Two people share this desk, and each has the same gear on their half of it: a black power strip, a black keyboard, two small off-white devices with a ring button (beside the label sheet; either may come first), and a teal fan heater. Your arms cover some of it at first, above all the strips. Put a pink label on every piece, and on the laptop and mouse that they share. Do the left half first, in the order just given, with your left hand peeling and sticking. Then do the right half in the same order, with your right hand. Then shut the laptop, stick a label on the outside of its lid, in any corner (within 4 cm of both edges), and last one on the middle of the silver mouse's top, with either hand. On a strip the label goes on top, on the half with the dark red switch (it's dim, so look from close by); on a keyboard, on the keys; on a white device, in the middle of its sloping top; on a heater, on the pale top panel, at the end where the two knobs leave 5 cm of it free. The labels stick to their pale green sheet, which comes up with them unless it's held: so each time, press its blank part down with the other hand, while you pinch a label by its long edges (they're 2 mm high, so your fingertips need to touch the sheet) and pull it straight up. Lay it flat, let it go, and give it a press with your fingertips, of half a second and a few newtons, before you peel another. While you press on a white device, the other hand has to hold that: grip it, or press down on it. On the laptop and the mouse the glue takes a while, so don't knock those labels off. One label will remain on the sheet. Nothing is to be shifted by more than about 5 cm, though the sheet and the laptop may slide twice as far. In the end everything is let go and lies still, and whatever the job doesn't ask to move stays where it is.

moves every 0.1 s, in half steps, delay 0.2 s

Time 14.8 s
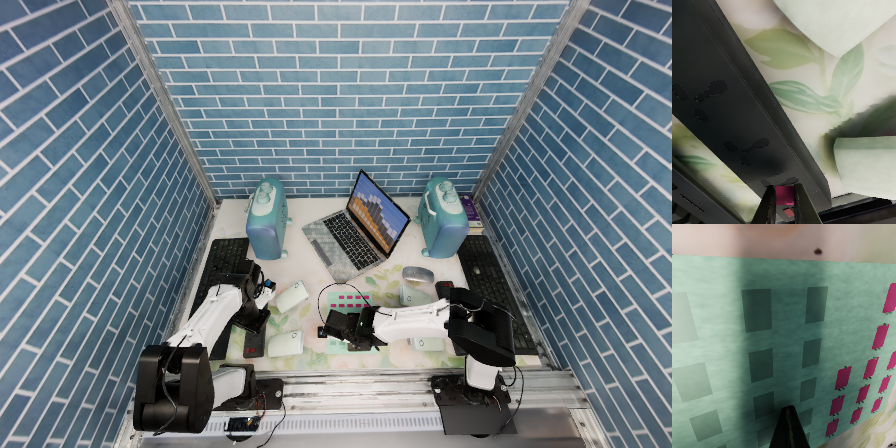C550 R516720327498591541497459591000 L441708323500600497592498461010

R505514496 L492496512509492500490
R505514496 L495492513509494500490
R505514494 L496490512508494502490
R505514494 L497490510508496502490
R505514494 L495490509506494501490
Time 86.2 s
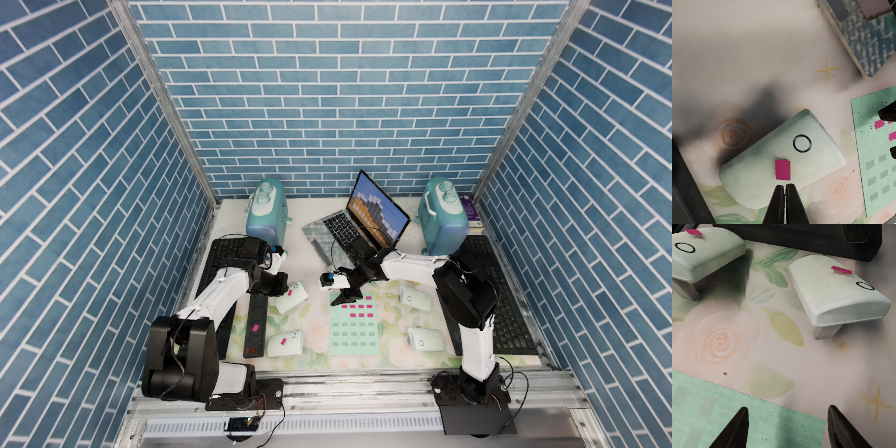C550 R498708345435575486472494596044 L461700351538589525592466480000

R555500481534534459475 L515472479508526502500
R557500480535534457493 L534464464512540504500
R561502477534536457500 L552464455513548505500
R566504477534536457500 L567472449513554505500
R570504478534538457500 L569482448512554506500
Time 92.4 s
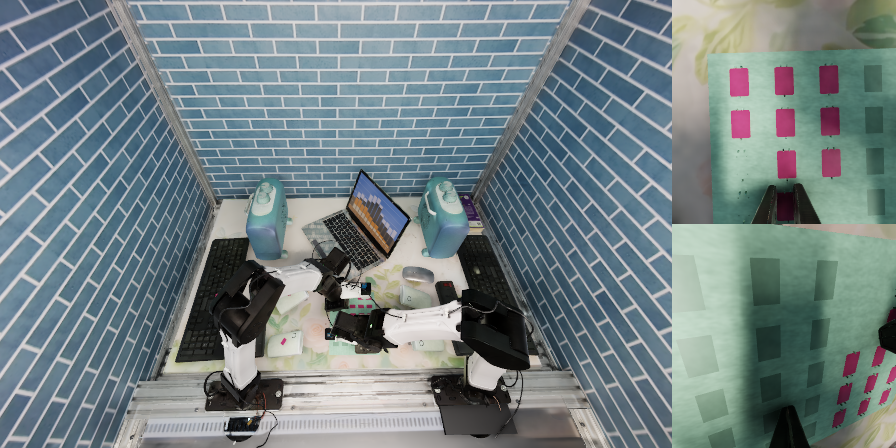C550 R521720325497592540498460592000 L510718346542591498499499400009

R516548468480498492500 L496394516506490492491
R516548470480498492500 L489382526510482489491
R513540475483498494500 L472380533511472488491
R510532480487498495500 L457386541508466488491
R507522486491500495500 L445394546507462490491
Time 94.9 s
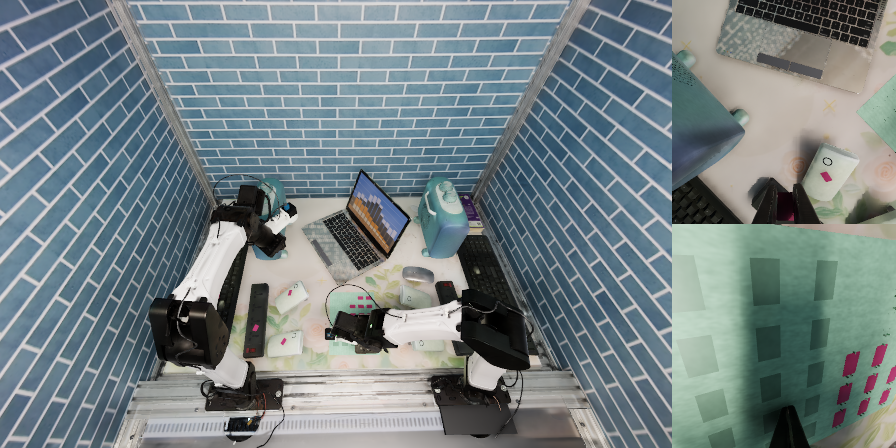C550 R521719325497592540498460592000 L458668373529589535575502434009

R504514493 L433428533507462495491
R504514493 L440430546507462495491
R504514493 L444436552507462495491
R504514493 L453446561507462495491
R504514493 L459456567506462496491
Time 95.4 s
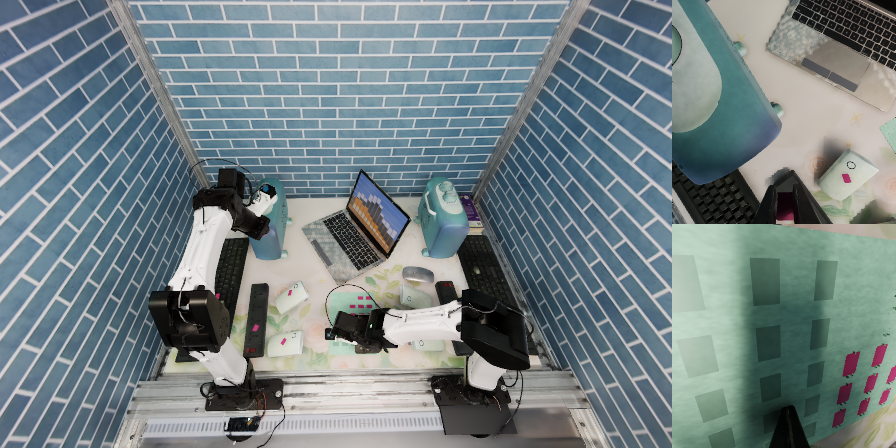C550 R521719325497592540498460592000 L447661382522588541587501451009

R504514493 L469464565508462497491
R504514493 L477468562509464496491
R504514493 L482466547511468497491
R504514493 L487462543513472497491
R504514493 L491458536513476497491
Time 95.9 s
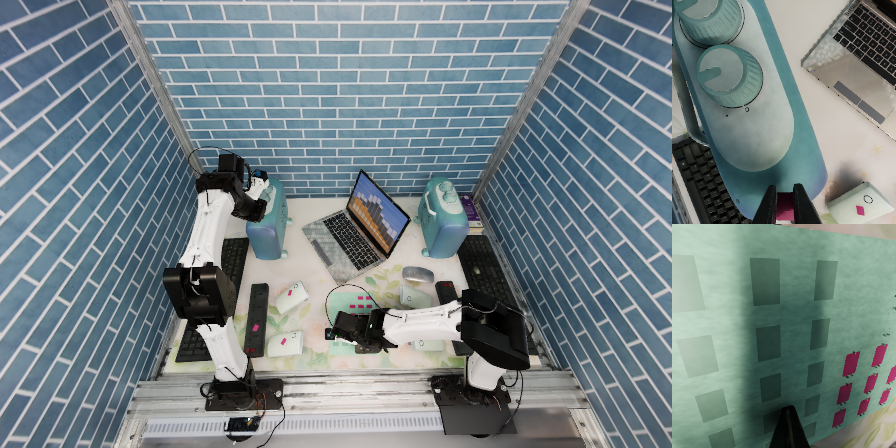C550 R521719325497592540498460592000 L441661396514589543595500469010

R504514493 L494458533513480497491
R504514493 L495460527513482497491
R504514493 L495462518511484497491
R504514493 L496460516511486497491
R504514493 L497458519513486497491
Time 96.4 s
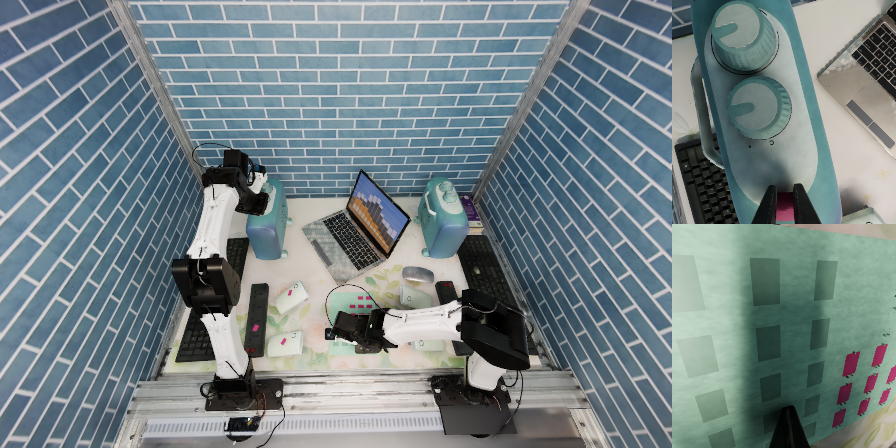C550 R521719325497592540498460592000 L440662402509589545597501478010

R504514493 L496458521513486497491
R504514493 L497460519513488497491
R504514493 L495458513513490497491
R504514493 L496458507511492497491
R504514493 L496456503513492497491
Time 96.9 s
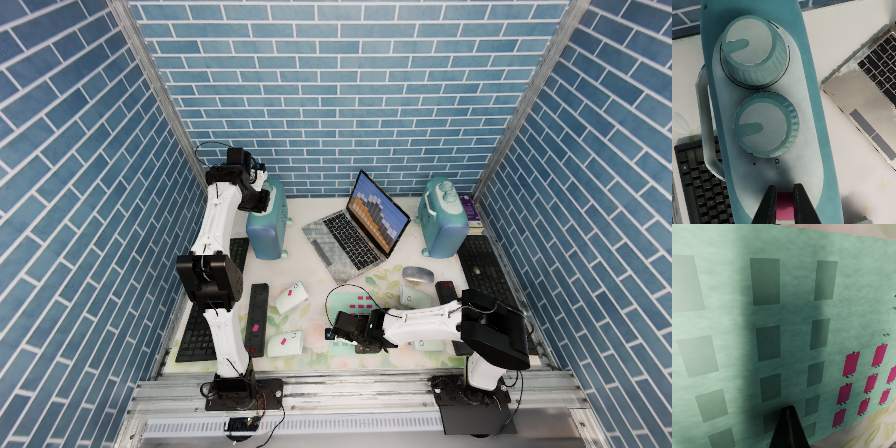C550 R521719325497592540498460592000 L440663405507589545598501483010

R504514493 L496456503513494497491
R504514493 L496458503513494497491
R504514493 L497458501513494497491
R504514493 L497458501512496499491
R504514493 L499460502512496499491
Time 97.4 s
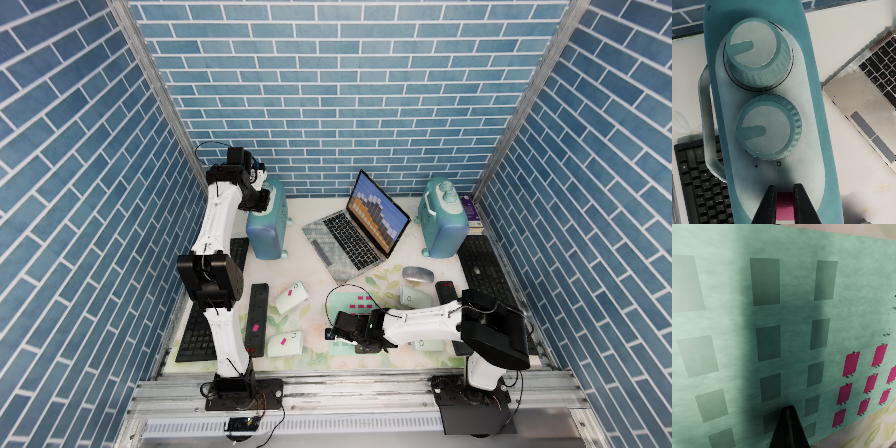C550 R521719325497592540498460592000 L440663405507589545599500484010

R504514493 L499462502512498499491
R504514493 L498472499507500499491
R504514493 L498478499
R505514494 L498488499
R505514494
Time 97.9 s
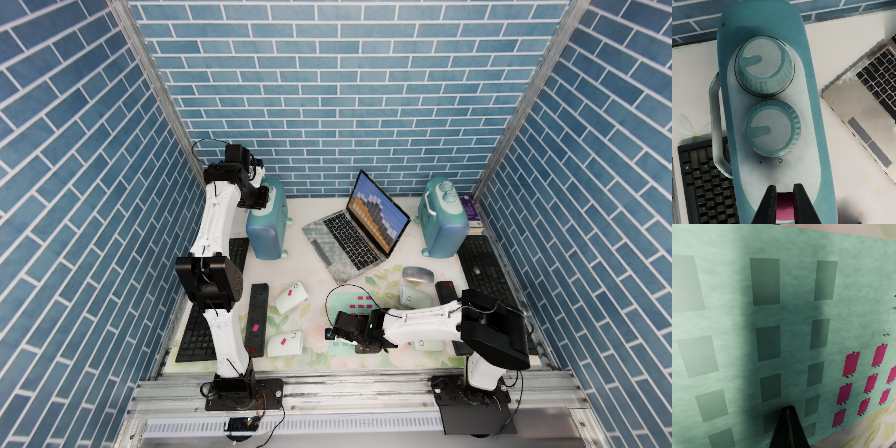C550 R521719325497592540498460592000 L440658406507586550599500486010

R504514493 L500506496
R505514491 L500508496
R505514491 L502508496
R505514494 L502508496
R505514494 L502508496
R505514494 L501508498
R505514491 L501508498
R505514491 L501506498
R505514491 L501506498
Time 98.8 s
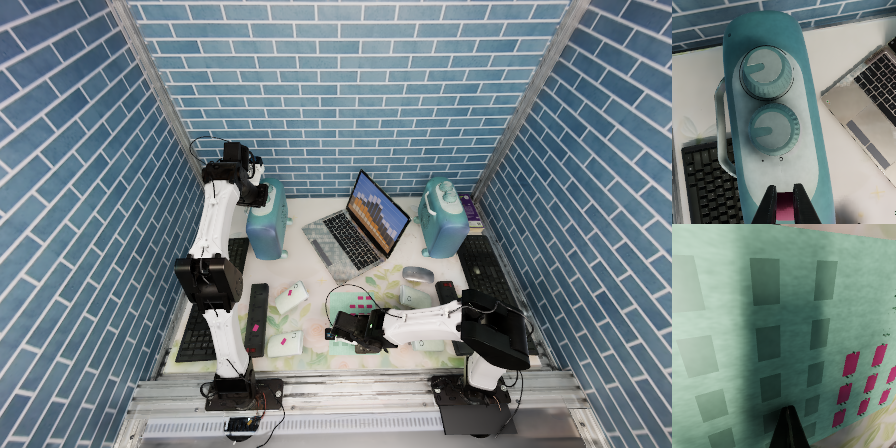C550 R521719325497592540498460592000 L440657406507586550599500486010

R505514494 L500506500
R505514494 L502504501
R505514494
R505514491
R505514491 L498510508
R504514493 L496520516500498500491
R505514494 L496520516
R505514494 L498516517
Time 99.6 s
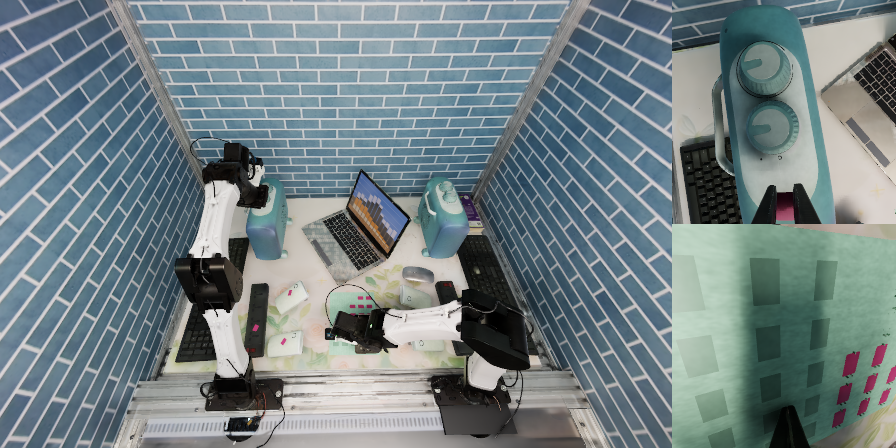C550 R521719325497592540498460592000 L440658406507587549599500485010

R505514491 L499522515
R505514491 L499530515
R504514493 L498534513
R505514494 L498524513
R505514494 L497512514509498500491
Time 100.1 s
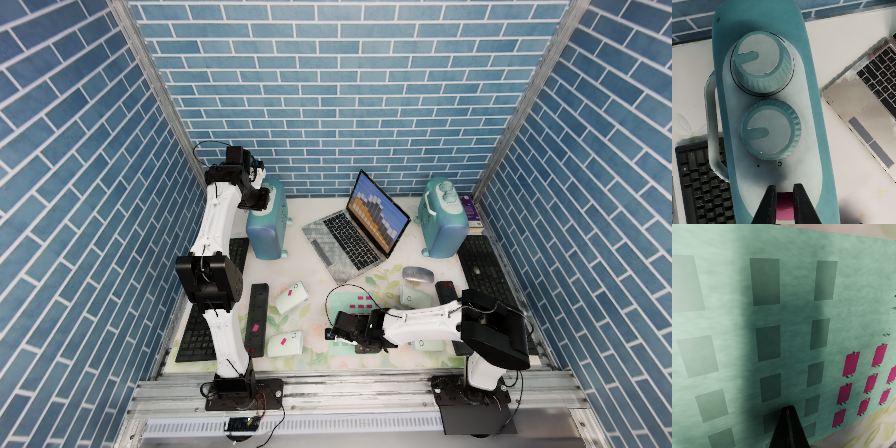C550 R521719325497592540498460592000 L440662406507588547599500485010

R504514493 L499518515506498501491
R505514491 L499518515
R505514491 L499518515
R504514493 L497516514
R505514494 L497514514
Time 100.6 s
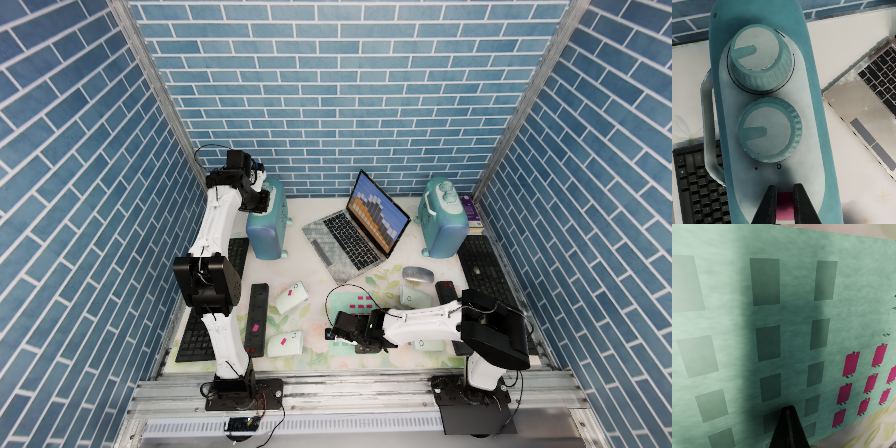C550 R521719325497592540498460592000 L440663406507586550599500485010

R505514494 L495512513
R504514493 L496510512
R505514491 L496510512500498500514
R505514491 L496510512500498500511
R504514493 L496510512500498500508
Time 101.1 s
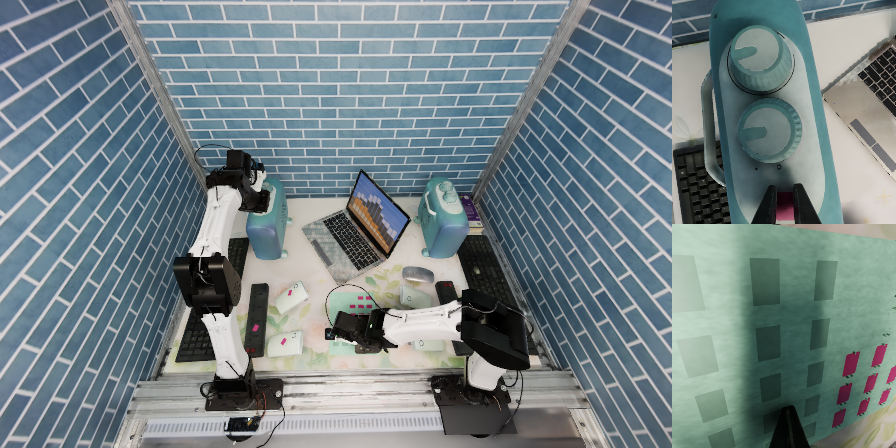C550 R521719325497592540498460592000 L440663406507586550599500485010

R505514494 L498512508
R505514494 L499512506
R504514493 L500512504
R505514491 L498490495
R505514491 L498472483
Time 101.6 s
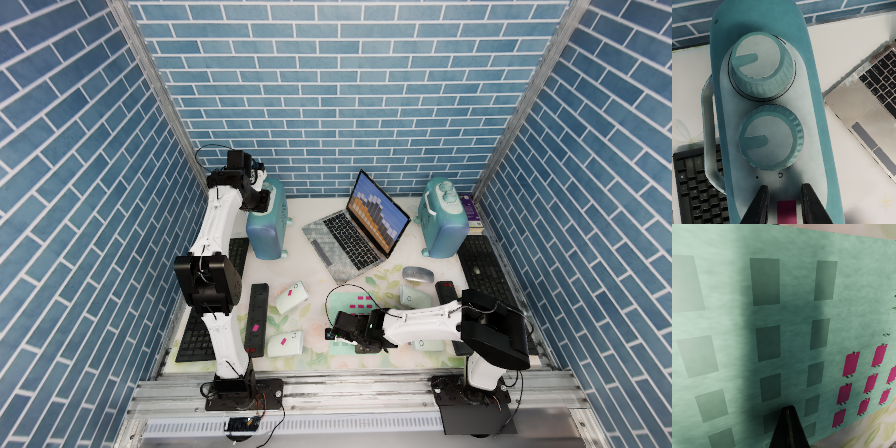C550 R521719325497592540498460592000 L440663407507586551599501485020

R504514493 L496474482
R505514494 L498474483
R505514494 L497482487
R504514493 L498482490
R505514491 L497480492
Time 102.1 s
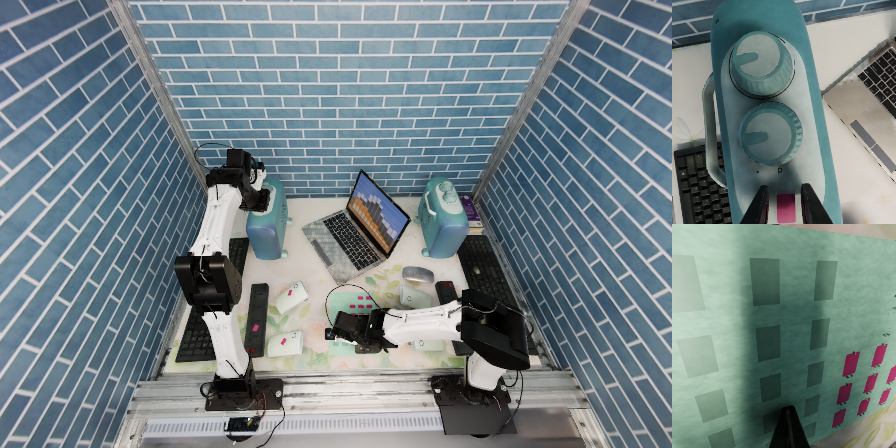C550 R521719325497592540498460592000 L440663406507587549599500485020

R505514491 L496478494
R504514493 L498480495
R505514494 L497486496
R505514494 L497492496
R504514493 L497494496
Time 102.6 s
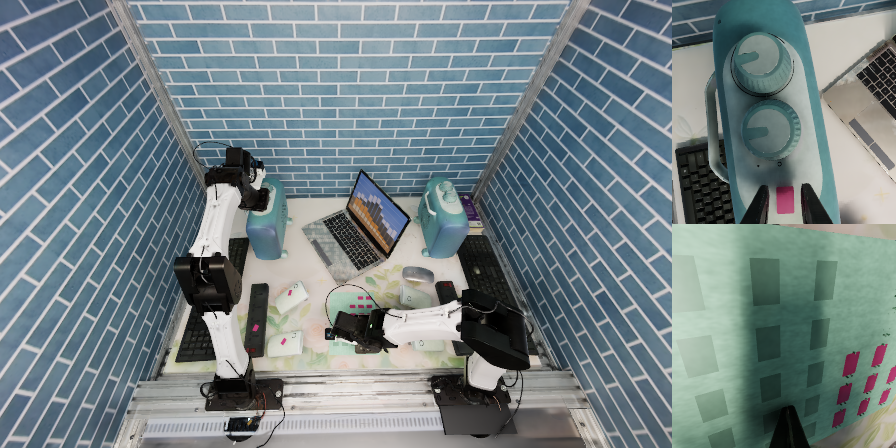C550 R521719325497592540498460592000 L440661406507587550599500485020

R505514491 L497492496
R504514493 L498492499
R504514493 L498492499
R505514494 L498492499
R504514493 L498492499
R504514493 L498492499
R505514491 L498494499
R504514493 L498494499
R504514493 L501494498
R505514494 L500496500
R504514493
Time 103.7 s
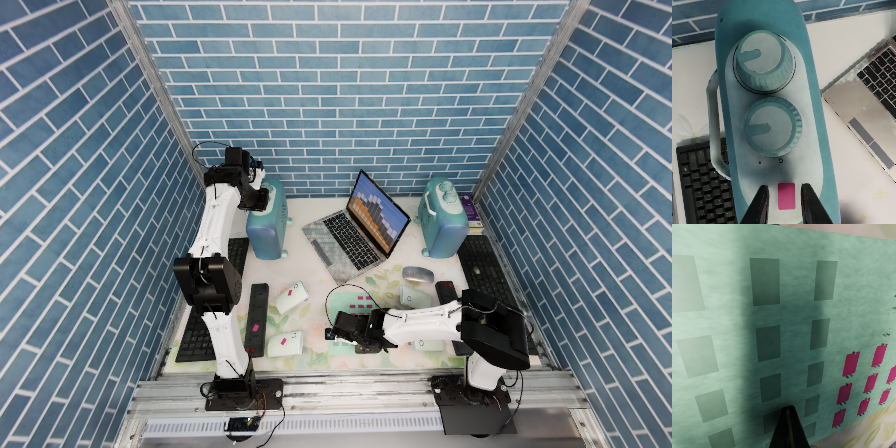C550 R521719325497592540498460592000 L439660405507586550599500486020

R504514493
R505514491 L502504501
R504514493 L502504501
R504514493
R505514494 L502504501
R504514493
R504514493
R505514491
R504514493 L501506498500500500480
R505514494 L502510496500500500480
R505514494 L503514495498500499493
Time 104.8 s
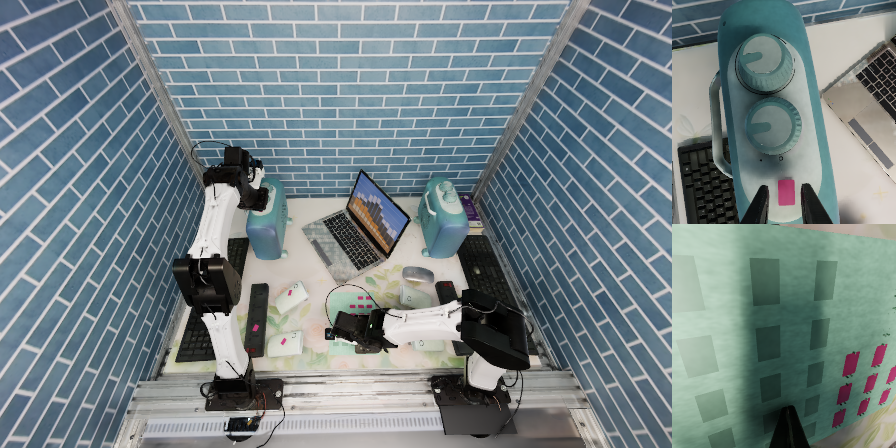C550 R521719325497592540498460592000 L439660405507586550599500486013

R504514493 L502512496
R505514491 L503512499
R505514491 L501514498
R504514493 L502520496
R505514494 L500528496
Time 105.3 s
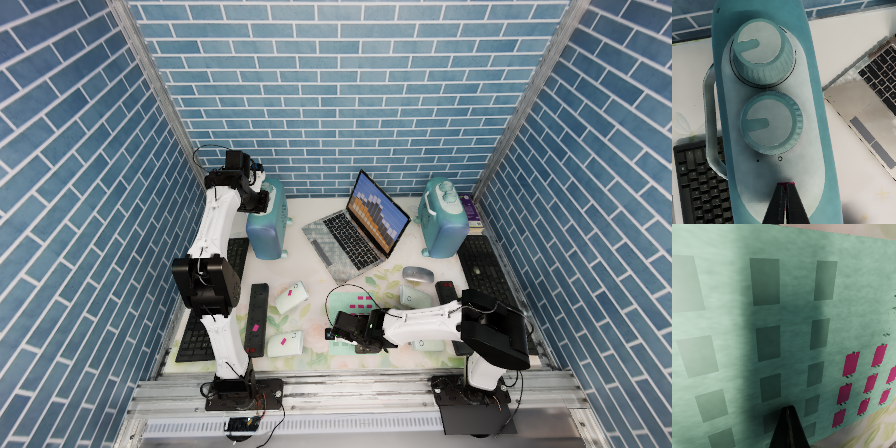C550 R521719325497592540498460592000 L439662405507586550599500486000

R504514493 L501538494
R505514491 L500546491
R505514491 L501556489491500500500
R505514494 L502564487488500501500
R505514494 L502564487484500501500
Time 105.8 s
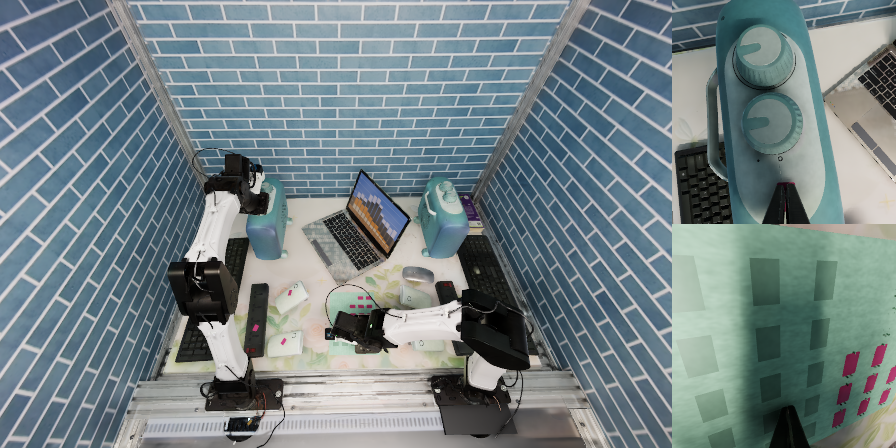C550 R521719325497592540498460592000 L439662405507583555599501486000

R505514494 L502564487482500500500
R505514491 L502564487480502499500
R505514491 L502564487480502499500
R505514491 L502564487479502501500
R505514494 L502564487478500500500
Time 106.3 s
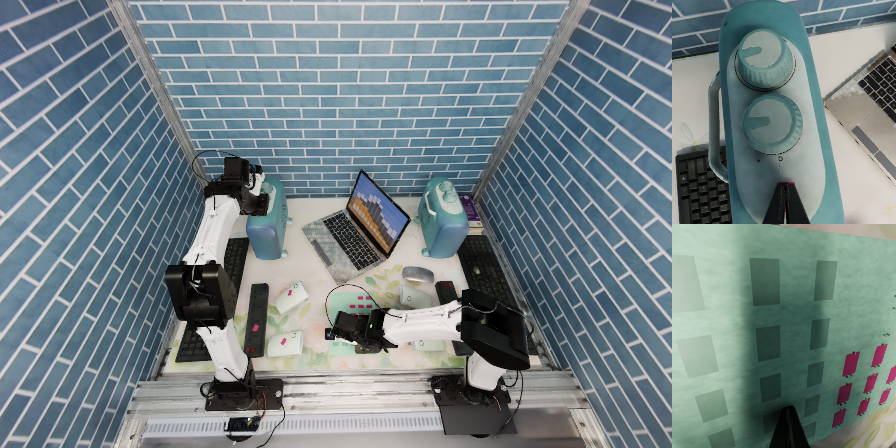C550 R521719325497592540498460592000 L439662405507581558599502486000

R505514494 L502544492479500501500
R505514494 L503526495478502500500
R505514491 L504510497480502499500
R505514491 L503496499482502500500
R505514491 L502488501488502501500
R505514494 L501482503493502501500
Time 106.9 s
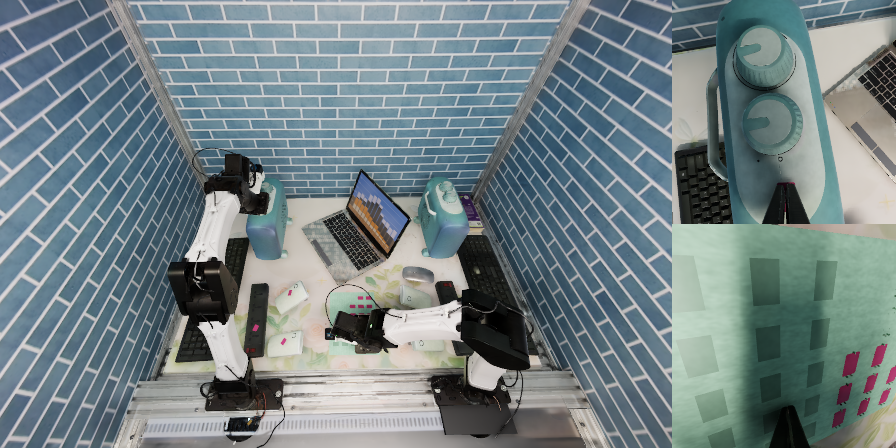C550 R521719325497592540498460592000 L439662405507585553599501486000

R505514494 L504476497493502501500
R505514494 L502470496
R505514491 L502468483
R505514491 L502474465
R505514491 L502488465493502501500
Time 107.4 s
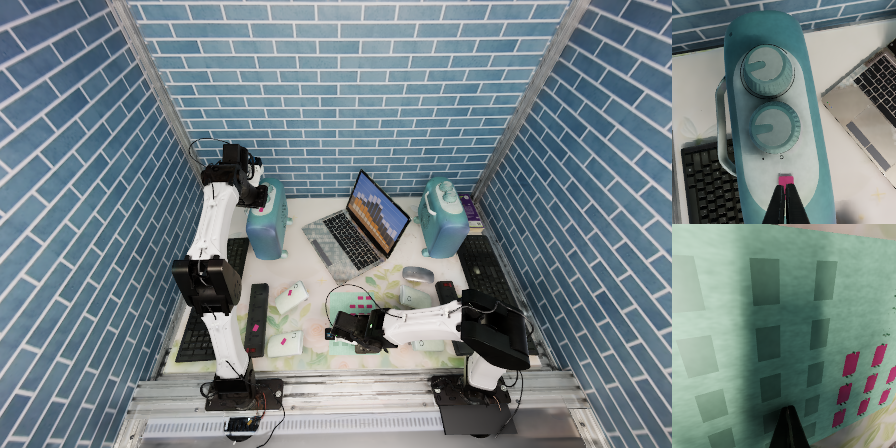C550 R521719325497592540498460592000 L439655406507585552599500486000

R505514494 L504486475
R505514494 L502482483
R505514494 L502480487
R505514491 L503480490
R505514491 L503480490
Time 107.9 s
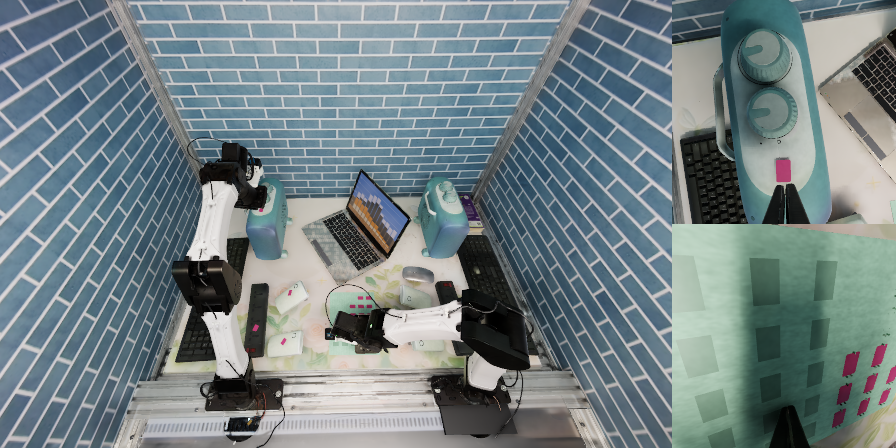C550 R521719325497592540498460592000 L440656403507587548599499486000

R505514491 L502480492
R505514494 L501486494
R505514494 L501492498
R505514494
R504514493 L501502503
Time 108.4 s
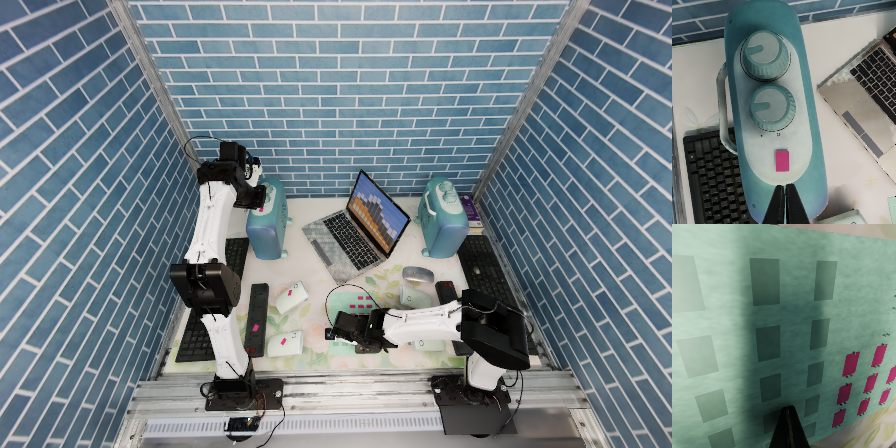C550 R521719325497592540498460592000 L440654401507587549599500486000

R505514491 L500502504
R505514491 L500502504
R505514491 L500502504
R505514494 L500502504
R505514494 L500502504
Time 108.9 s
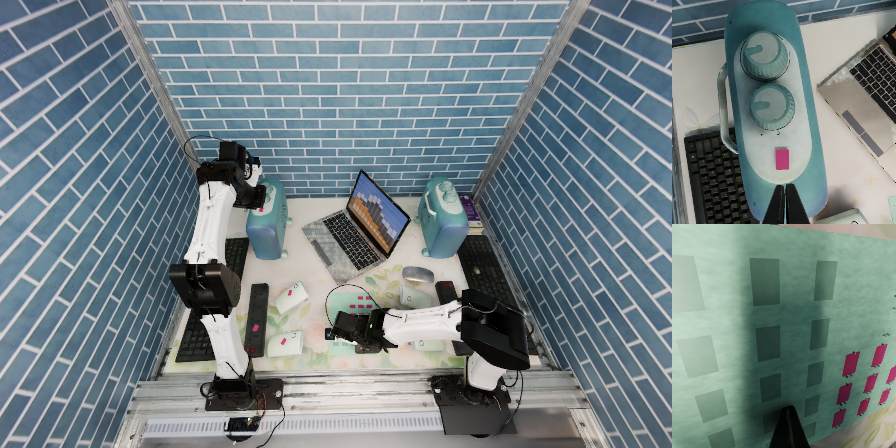C550 R521719325497592540498460592000 L440653401507587549599500485000

R505514494 L500502504
R505514491 L500502504
R505514491 L500504504
R505514491 L499506502
R505514494 L499510502
R505514494 L499510502
R502500496498500499500 L504512488499504502500
